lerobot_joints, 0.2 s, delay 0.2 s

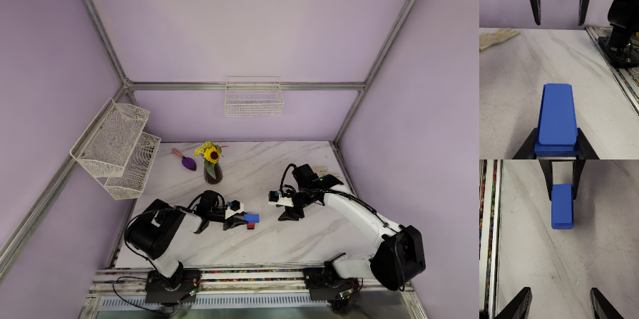R joints 23 78 61 -59 -31 -61, 210 -115 152, -2 54 -84, 100 -3 -4, 55. L joints -29 96 26 36 58 28, 212 23 85, -3 -96 -29, -100 2 2, 31. Camera -127 59 890, 64 -2 -77, -2 -100 1
{"right_j1.pos": 22.7, "right_j2.pos": 77.9, "right_j3.pos": 60.9, "right_j4.pos": -58.9, "right_j5.pos": -30.6, "right_j6.pos": -60.5, "right_grip.pos": 59, "left_j1.pos": -29.0, "left_j2.pos": 96.0, "left_j3.pos": 25.6, "left_j4.pos": 35.7, "left_j5.pos": 57.8, "left_j6.pos": 28.2, "left_grip.pos": 34}

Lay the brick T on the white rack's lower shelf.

{"right_j1.pos": 22.7, "right_j2.pos": 77.9, "right_j3.pos": 60.9, "right_j4.pos": -58.9, "right_j5.pos": -30.6, "right_j6.pos": -60.5, "right_grip.pos": 60, "left_j1.pos": -29.0, "left_j2.pos": 92.8, "left_j3.pos": 26.9, "left_j4.pos": 30.7, "left_j5.pos": 58.3, "left_j6.pos": 28.7, "left_grip.pos": 19}
